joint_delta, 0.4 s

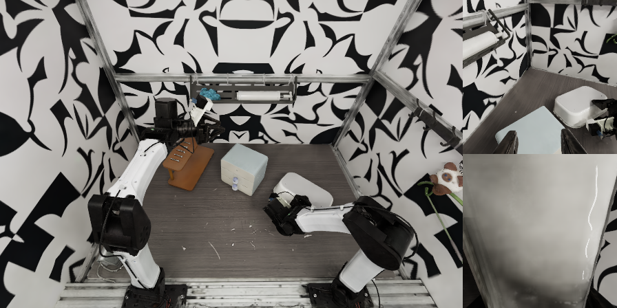R joints 42 96 39 -16 65 -16, 306 -239 72, 69 -60 -40, 29 -28 92, 71. L joints -8 99 99 -20 60 18, 436 102 382, 35 -92 -18, -93 -36 2, 34. Camera -120 75 820, 69 -2 -72, -1 -100 2

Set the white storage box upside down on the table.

R496571472575546504459 L500500500500500500501
